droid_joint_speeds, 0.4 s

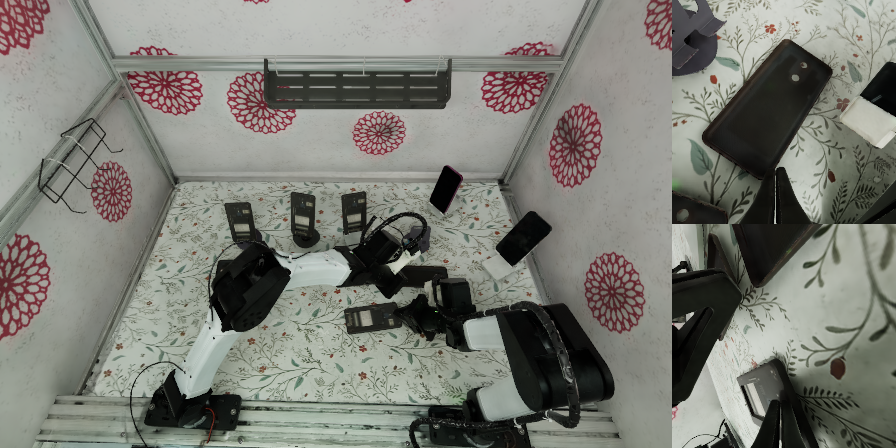R joints 11 86 16 17 -36 55, 249 -154 19, 39 67 -63, -31 -55 -78, 1. L joints -51 131 91 -11 10 -2, 332 -160 35, 25 -60 -76, -83 -54 16, 1. Camera -148 -35 867, 63 5 -78, 6 -100 -2

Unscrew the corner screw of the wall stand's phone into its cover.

[0.00, 0.00, 0.00, 0.00, 0.00, 0.00, 0.99, 0.01, 0.06, -0.04, 0.05, 0.01, 0.00, 1.00]
